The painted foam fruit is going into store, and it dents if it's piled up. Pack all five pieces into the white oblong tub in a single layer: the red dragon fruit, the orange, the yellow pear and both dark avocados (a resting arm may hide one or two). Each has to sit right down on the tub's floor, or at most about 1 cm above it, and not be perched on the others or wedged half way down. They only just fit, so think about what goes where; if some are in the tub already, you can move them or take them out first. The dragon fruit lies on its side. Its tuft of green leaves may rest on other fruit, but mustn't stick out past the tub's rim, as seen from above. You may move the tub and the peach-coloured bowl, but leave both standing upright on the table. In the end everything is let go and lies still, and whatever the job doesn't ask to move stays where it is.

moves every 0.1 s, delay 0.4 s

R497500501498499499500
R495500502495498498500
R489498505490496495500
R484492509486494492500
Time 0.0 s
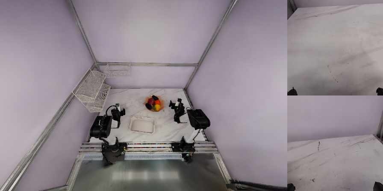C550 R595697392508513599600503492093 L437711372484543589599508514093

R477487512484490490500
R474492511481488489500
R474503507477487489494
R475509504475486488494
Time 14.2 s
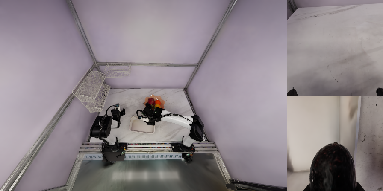C550 R520697330488596525511476597046 L437711372484543589599508514093

R499509501
R498510501
R496510502
R496510503
R495510503
R495510503
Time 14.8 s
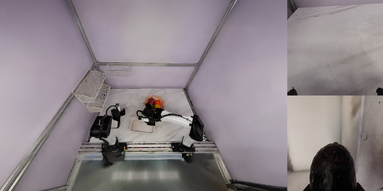C550 R521699330489596524510477597046 L437711372484543589599508514093

R495510504
R496511504
R496513504
R496513505
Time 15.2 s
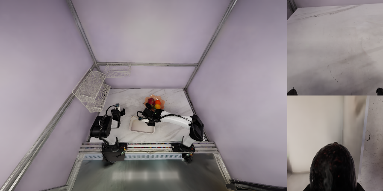C550 R521701330489596524510477597046 L437711372484543589599508514093

R497514505
R497514505
R497516505
R497516506
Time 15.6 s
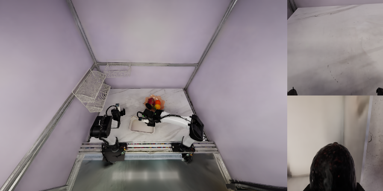C550 R521703330488596525510476597046 L437711372484543589599508514093

R497516506
R497517505
R498518505
R498515505
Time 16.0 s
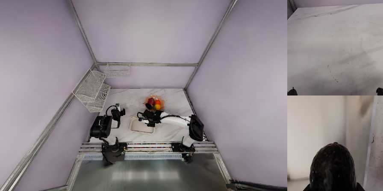C550 R520705330488596525511476597046 L437711372484543589599508514093

R498515505
R498515506
R498517506
R499519506
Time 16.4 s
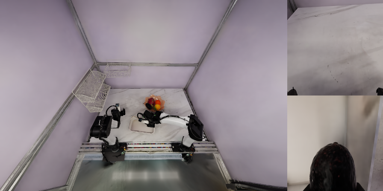C550 R520708330488596525511476596046 L437711372484543589599508514093

R498518505
R499518505
R498517505
R499518505
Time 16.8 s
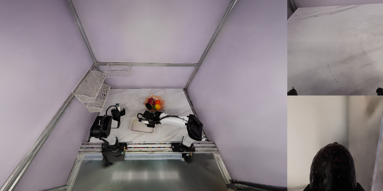C550 R520710330487596526511476596046 L437711372484543589599508514093

R498518505
R499518505
R498518505
R498515505
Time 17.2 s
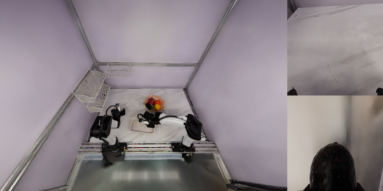C550 R521714331488596526511476596046 L437711372484543589599508514093

R498512504
R498510504
R499509503
R500509503
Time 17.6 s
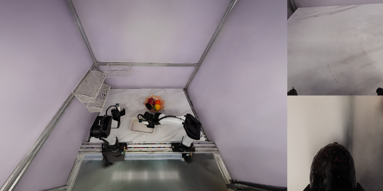C550 R521716331488596526511476596046 L437711372484543589599508514093

R500509503
R500508502
R499505500
R499502499
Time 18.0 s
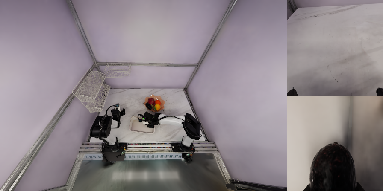C550 R520717332487596526511475596046 L437711372484543589599508514093

hold
hold
hold
hold
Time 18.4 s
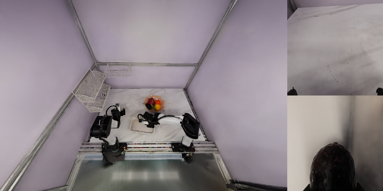C550 R521719333488596526510476596046 L437711372484543589599508513093

R500501498500500500514
R500501497
R500500498500500500505
R500497500
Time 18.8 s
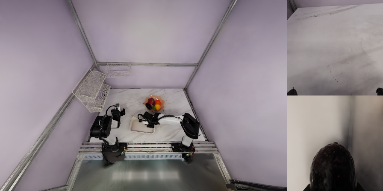C550 R520719333488596526510476596046 L437711372484543589599508513093

R500492500
R500488498
R502476495
R504465493
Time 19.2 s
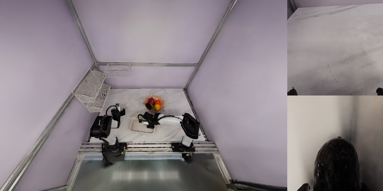C550 R521719332488596525510476597055 L437711372484543589599508513093

R503453491
R501445492502501503500
R503450497501505504500
R508459501499510504500
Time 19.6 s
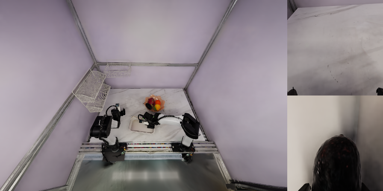C550 R523719331491597523509478597055 L437711372484543589599508513093

R513471509497516505500
R514478516496521507500
R514480523496525509506
R511479525496526510506
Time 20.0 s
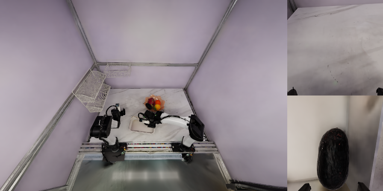C550 R522706329487596524511477597055 L437711372484543589599508513093

R508478525496526511506
R507479525496526511500
R508482525495526510500
R509485524495526510500
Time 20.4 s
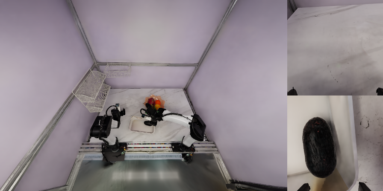C550 R527705334489597521530483594059 L437711372484543589599508513093

R509487524494527509505
R509489524493527509505
R508488525493527508505
R508488525493526508500
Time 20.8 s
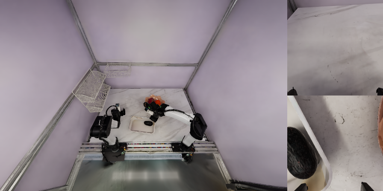C550 R530701343485597520554491584063 L437711372484543589599508513093

R509488524493526508500
R509488523493526508500
R510488523493527508505
R509488524493527507505
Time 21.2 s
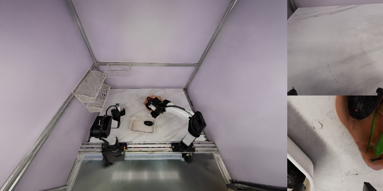C550 R534700351483597518575501567069 L437711372484543589599508513093

R509487524493527507505
R510488524493527507500
R511488523492527507500
R511489523492527506500
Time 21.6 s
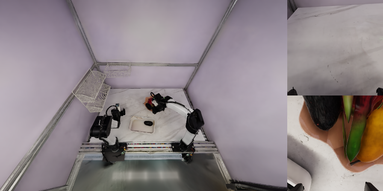C550 R538699361480597515590512542074 L437711372484543589599508513093

R511489524492527506505
R511489523491527506505
R511489522491527506505
R512489522491527505500
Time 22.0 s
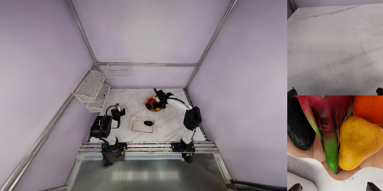C550 R542697370478597514597520516076 L437711372484543589599508513093

R512490521490526505500
R512490520490527505500
R512490520490527505506
R513491519489527504506
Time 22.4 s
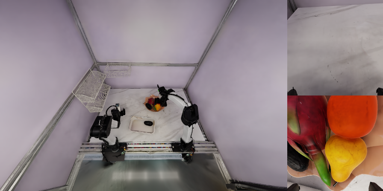C550 R546696379476596512596525489083 L437711372484543589599508513093

R512490518489526504505
R511492515490523503500
R510493509491520502500
R507495505491518502500
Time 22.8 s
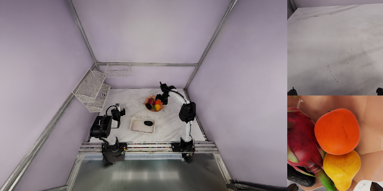C550 R549695388474596511588528463088 L437711372484543589599508513093

R506497503492516501500
R505499503493514501500
R505500503494513501500
R503501502495511501500
